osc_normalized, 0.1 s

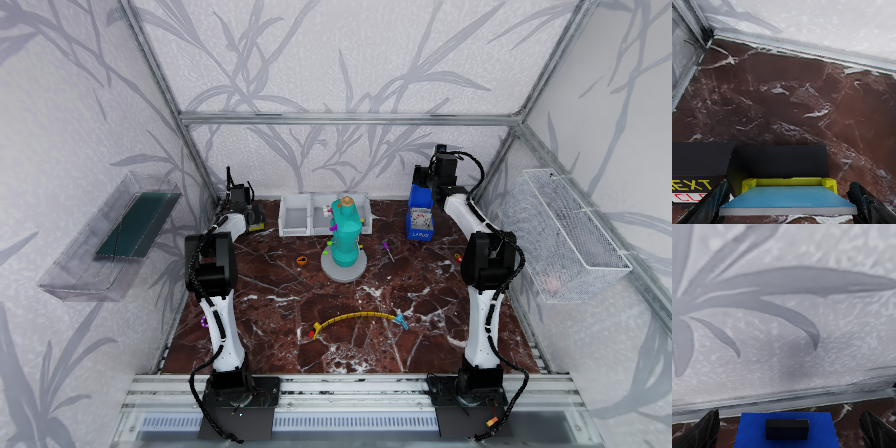R 670 -298 227, 91 -11 -39, -12 -99 0, 87. L 573 387 90, 67 20 -71, 27 -96 -1, 71. Camera -120 57 887, 63 -1 -77, 0 -100 1

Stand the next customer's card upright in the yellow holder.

[0.000, 0.000, -0.003, 0.000, 0.000, 0.000, -0.97, 0.002, 0.000, -0.020, 0.000, 0.000, 0.000, -0.47]
